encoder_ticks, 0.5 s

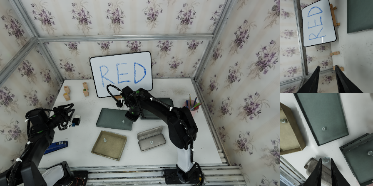R joints 40 110 92 -63 -2 -19, 295 -37 119, 12 15 -98, 87 -50 3, 18. L joints 21 61 28 10 45 105, 326 307 191, 87 -41 -27, -26 10 -96, 34. Camera -146 -66 863, 65 -2 -76, -2 -100 0
2502,3299,3099,1329,2030,1834,18,2286,2745,2364,2164,2561,3245,34

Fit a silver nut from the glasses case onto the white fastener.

2523,3404,3177,1405,2037,2006,6,2286,2745,2364,2164,2561,3245,34
